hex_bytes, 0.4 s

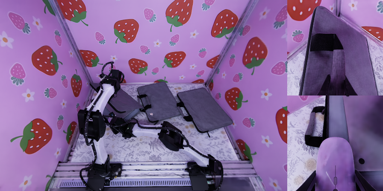R -220 830 416, -54 62 57, 73 1 68, 58. L -263 652 591, -50 72 49, 72 2 70, 19. Camera 879, -1 77 64, 100 1 0

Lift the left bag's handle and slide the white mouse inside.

8628138857FE7FD7F0723800800800800800800DBC
